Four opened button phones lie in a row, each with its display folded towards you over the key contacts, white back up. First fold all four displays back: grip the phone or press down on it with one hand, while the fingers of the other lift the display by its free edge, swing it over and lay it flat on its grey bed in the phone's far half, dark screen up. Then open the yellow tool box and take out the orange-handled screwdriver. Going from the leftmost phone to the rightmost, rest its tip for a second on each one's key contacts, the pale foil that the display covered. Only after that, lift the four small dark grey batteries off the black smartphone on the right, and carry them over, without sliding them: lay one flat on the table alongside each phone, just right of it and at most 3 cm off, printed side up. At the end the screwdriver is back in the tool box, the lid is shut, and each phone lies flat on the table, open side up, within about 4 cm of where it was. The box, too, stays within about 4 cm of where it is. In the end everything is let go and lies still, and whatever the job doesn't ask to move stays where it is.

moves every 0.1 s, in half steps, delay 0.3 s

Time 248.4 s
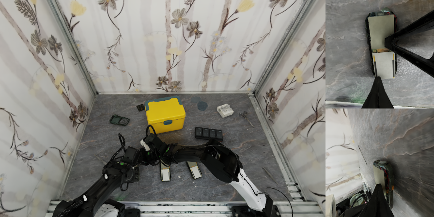C551 R459721339418557495557582501000 L458721321499598520600500507000

R522444506 L489474491500498507540
R531444507504500505500 L487484487498498508540
R524444510504500505500 L487486490500498507515
R522446511505500508500 L489486496503498507508
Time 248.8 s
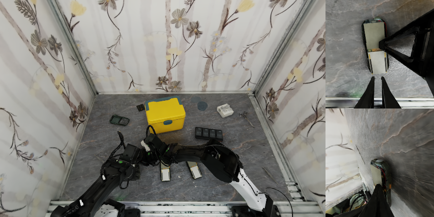C551 R460721339420559495559580500000 L460717322503598521600496506026

R520448514505500508500 L491486499503498507500
R522450513507498509500 L490486501503498507500
R517442515507498511500 L491488499503498507500
R515438514509496512500 L490488501503498507500
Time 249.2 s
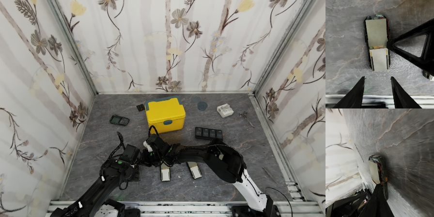C551 R464721337421561494561579499000 L460716321502598519600496506054

R511436513509496512500 L491490504504498505500
R504436512509496512500 L492494505
R500438512509496512500 L493498503
R498440511509496512500
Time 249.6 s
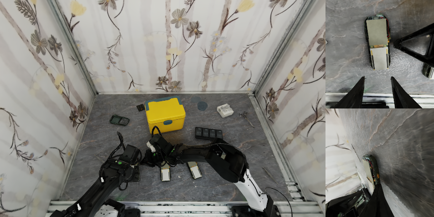C551 R468722338422562495562578497000 L459715320501598520600498506054

R498442511507496511500
R498442511507496511500
R498440511507496511500
R498448511506498510500
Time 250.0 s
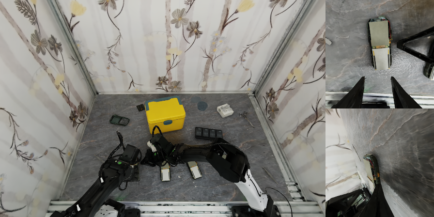C551 R468722338421562495562579498000 L459715320499598520600499506054

R499466506503498507500
R500492500
R499508497
R501510498
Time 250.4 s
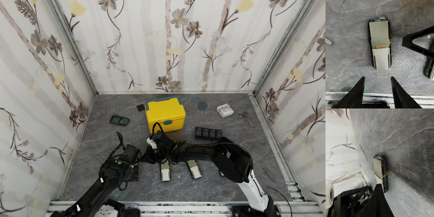C551 R468715340418558496558582501000 L459715320499598521600499506054

R501510498
R501510498
R501510498
R501510498
R501510498
R500508500
R500508500
R498506503499496497500 L506502501500496500500
R494504506499492497500 L510502503500490500500
R490502508500488500500 L513504505500486500500
R488498512500486500500 L513504505500484500500
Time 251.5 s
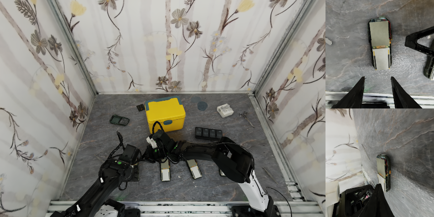C551 R468713339418557495557582502000 L458715320499598521600499506054

R491500511500484500500 L512504507500484500500
R489502510498484499500 L512504507501482503500
R492510505498486499500 L508508507501486503500
R497520501499490497500 L504514505501490503500
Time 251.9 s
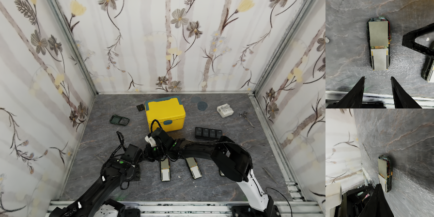C551 R467712341418557491557582505000 L460715321499598520599498512054

R487526495499494497500 L498522503501494503500
R476524493 L497530501
R473516495 L496530495
R474514496 L493532491
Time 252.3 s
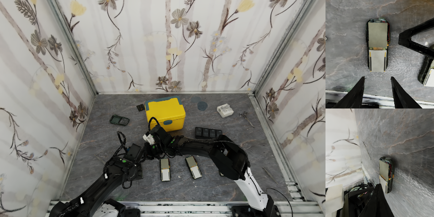C551 R466713342419557487556582508000 L462715322498598521599498517054

R475514492 L493528491
R475518492 L493528491
R480516495 L493524489495498504500
R483516497 L493524489495498504500
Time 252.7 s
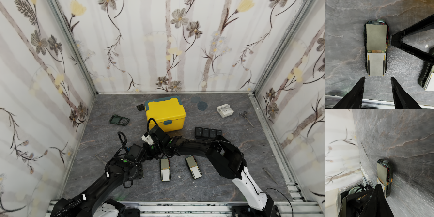C551 R463715342419557487557582508000 L462718323499598522598497517054

R484516500 L491522488495498504500
R483516501 L492524486495498504500
R483516501 L492524486495498504500
R485514502 L492522486495498504500
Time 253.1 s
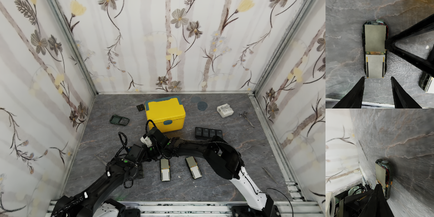C551 R462718341420558485557582508000 L462719324499597522598497517054

R485506502 L492520486494498506500
R485502502 L490518485494498506500
R485500502 L490518485494498506500
R486502501 L490518485494498506500
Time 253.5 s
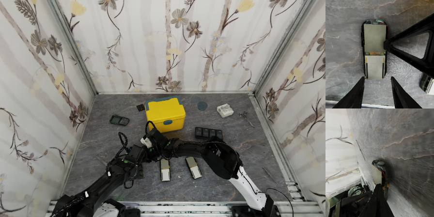C551 R462720341420558485558581508000 L463720324499597523598497517054

R488502500 L492516486495500504500
R493500500 L495510492
R496498502 L499502497
R500498504
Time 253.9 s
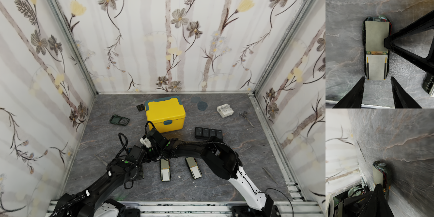C551 R461721341419558486557582508000 L462721323498598521598498518054

hold
hold
L500500500500500500495
L500500500500500500495
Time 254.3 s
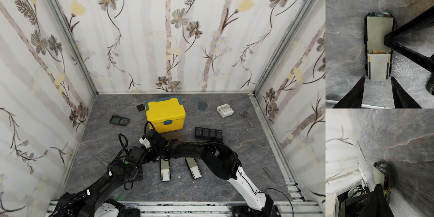C551 R460720341419557486557582508000 L461722322497598520598499519054

L500500500500500500495
L500500500500500500495
L500500500500500500495
L500500500500500500495
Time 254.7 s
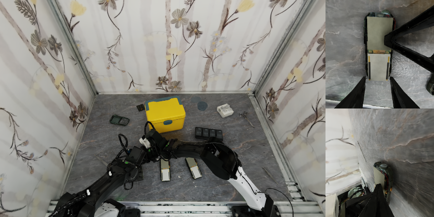C551 R460720341419557486557582508000 L461722322497598520598499519049

L500500500500500500495
L500500500500500500495
L500500500500500500495
L501500498500500500495
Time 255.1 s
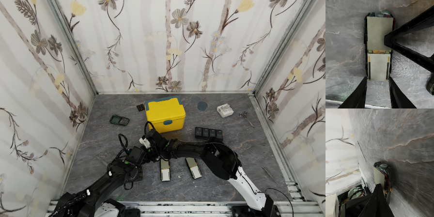C551 R460720341419557486557582508000 L461722322497598520598499519042

L501500498500500500495
L501500498500500500495
L500500500498500499509
hold
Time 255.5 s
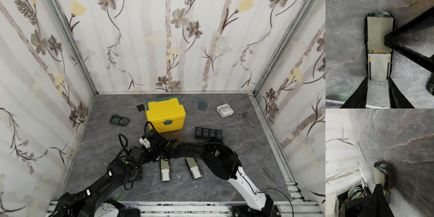C551 R460720341419557486557582508000 L461722322497598521598500519040

hold
hold
R501512498500500500508
R503522499
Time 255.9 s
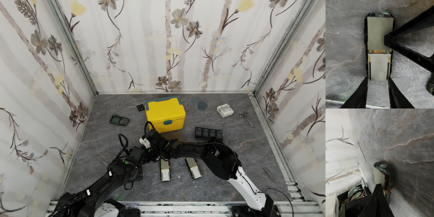C551 R460720341419557486557582508000 L461722322497598521598500519040

R504530500
R509538501
R508530498
R510530494
R511530493496500495500
R511530493497500493500
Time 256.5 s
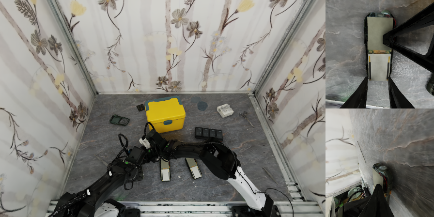C551 R459722341418556487555583509000 L461722322497598521598500519040

R511530493495500492500 L500498500
R511530493495500492500
R511530493495500492500 L500496500
R511528493495500492500 L500494500
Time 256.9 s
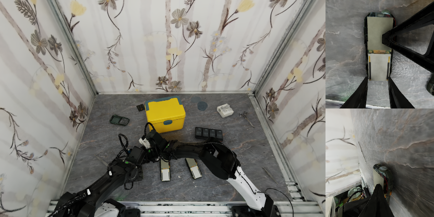C551 R459722341417555487554584510000 L461722322496598520598500519040

R513528494495500492500 L500488500
R513528494495500492500 L501484503
R513526494496500491500 L501476505
R511526493496502491500 L500470507
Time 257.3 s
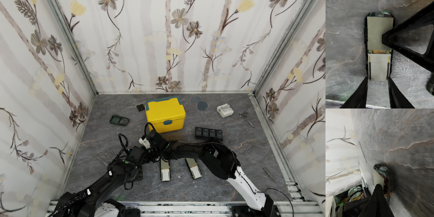C551 R459722341417554487553584510000 L461722322497598520598500519040

R512526496496502491500 L499464513
R511524497496502491500 L499458518
R511522497496502491500 L498454522
R511524497496502491500 L496454526
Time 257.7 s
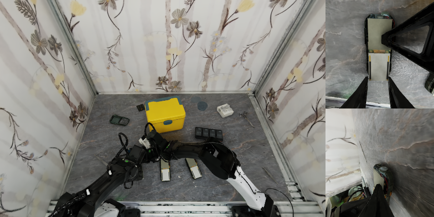C551 R459722341417553486552585510000 L461720322496598519598500518040

R511522497496502491500 L496458535
R511522497496502491500 L495462539503500499500
R511522497496502491500 L494468545
R511522497496502491500 L493470551507500500500
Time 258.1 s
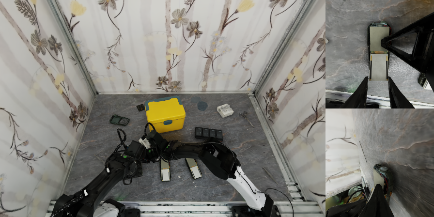C551 R459722341416553486552585510000 L461715324497598517598500518040

R511522497496502491500 L493474547511500502500
R511522497496502491500 L493476551515500502500
R511522497496502491500 L492480556517500503500
R511522497496502491500 L491482558517500503500
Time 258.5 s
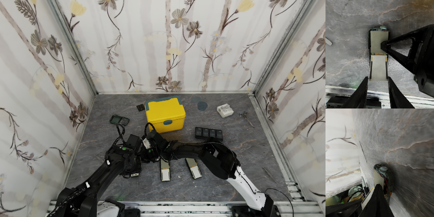C551 R459722341416553486552585510000 L460712326499599511598499518040

R511522497496502491500 L492484556519500504500
R511522497496502491500 L492486560520500505500
R511522497496502491500 L491488562520498505500
R511522497496502491500 L491490567520498505500
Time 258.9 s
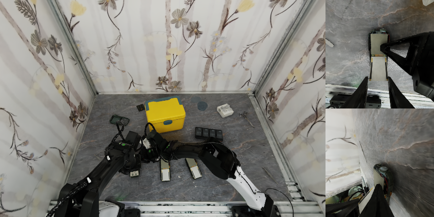C551 R459722341416553486552585510000 L460711328500600508598499518040

R511522497496502491500 L491492562523498504500
R511522497496502491500 L492492560525498505500
R511522497496502491500 L491494558525498505500
R511522497496502491500 L492494556525498505500
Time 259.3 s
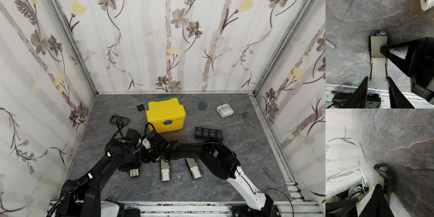C551 R459722341416553486552585510000 L460710329500600506598499518040

R511522497496502491500 L492494556525498505500
R511522497496502491500 L493496554525498505500
R511522497496502491500 L492496553525498505500
R511522497496502491500 L493496551524498507500
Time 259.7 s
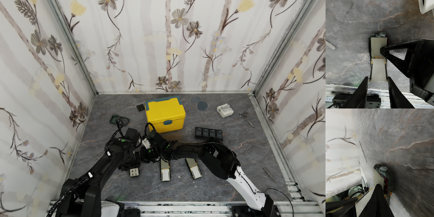C551 R459722341416553486552585510000 L460710330500600506598499518040

R511522497496502491500 L493496551522498506500
R511522497496502491500 L493496551522498506500
R511522497496502491500 L494496550522498506500
R511522497496502491500 L494496550522498506500
R509522496496502491500 L494496550522498506500
R511522497496502491500 L495496548522498506500
R511522497496502491500 L493496547522498506500
R511522497496502491500 L493496547522498506500
R511522497496502491500 L493496547520498505500
R511522497496502491500 L494496545520498505500
R511522497496502491500 L494496545520498505500
R511522497496502491500 L494496545520498505500
R511522497496502491500 L494496545520498505500
R511522497496502491500 L494496545520498505500
R511522497496502491500 L495496544520498505500
R511522497496502491500 L495496544520498505500
R511522497496502491500 L495496544520498505500
